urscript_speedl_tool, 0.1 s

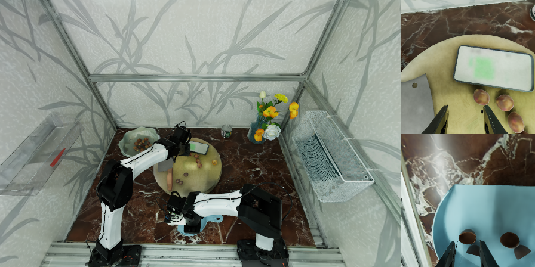R -56 856 209, -8 100 -5, 4 5 100, 31. L -111 768 574, 10 79 60, 99 -1 -16, 41. Camera 888, -2 75 67, 100 2 0

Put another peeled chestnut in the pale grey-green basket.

speedl(in_tool([-0.003, 0.004, 0.002, 0.00, 0.00, 0.00]), a=5) # right
rq_move(175) # right
speedl(in_tool([-0.047, 0.129, -0.047, 0.07, -0.02, -0.07]), a=5) # left
rq_move(148) # left
